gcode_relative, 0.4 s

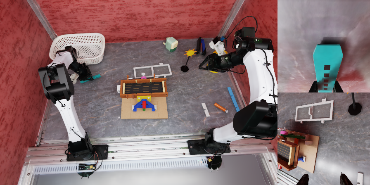R 312 -281 244, 36 45 -82, 12 -89 -44, 41. L 451 331 18, 11 -32 -94, 95 31 0, 20. Camera -133 34 831, 49 0 -87, -5 -100 -2

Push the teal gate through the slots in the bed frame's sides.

T1 G91 G1 X32.6 Y73.1 Z20.6 A-2.1 B-7.4 C4.6 S41.7
T2 G91 G1 X-2.1 Y-11.5 Z30.2 A-1.4 B-2.0 C-3.4 S0.0
